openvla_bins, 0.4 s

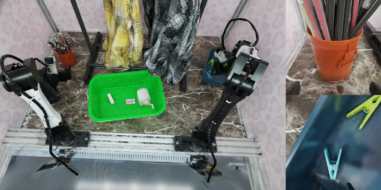R 413 -125 984, -25 24 94, 96 -7 27, 35. L -462 -162 966, 3 -75 66, 100 4 -1, 93. Camera 857, 2 -47 -88

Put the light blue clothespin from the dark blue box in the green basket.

126 131 138 128 128 128 98 128 128 128 128 128 128 254
